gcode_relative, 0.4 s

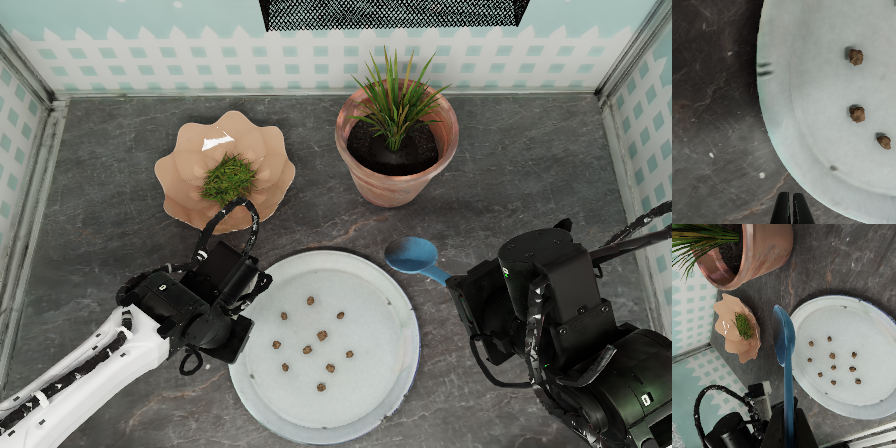R 242 -171 314, 54 33 -77, -66 -41 -63, 4. L 233 143 93, 9 -4 -99, -41 -91 0, 0. Camera 58 -34 916, 40 1 -91, 0 -100 -1

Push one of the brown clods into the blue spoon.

T1 G91 G1 X-39.3 Y-0.9 Z-22.7 A-0.7 B1.4 C6.4 S0.0
T2 G91 G1 X3.3 Y-45.4 Z-8.8 A-0.7 B1.9 C-1.7 S0.0
